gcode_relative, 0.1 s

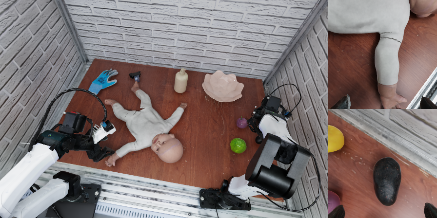R 278 -504 102, 21 -49 -84, -90 -43 3, 83. L 172 185 118, 27 -54 -80, -82 -56 11, 73. Camera -118 -47 846, 56 1 -83, 4 -100 2

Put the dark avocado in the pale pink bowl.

T1 G91 G1 X-1.2 Y-1.8 Z-0.7 A-0.1 B0.1 C-0.2 S83.9
T2 G91 G1 X-1.1 Y0.1 Z-0.2 A-0.1 B-0.2 C-0.3 S72.8
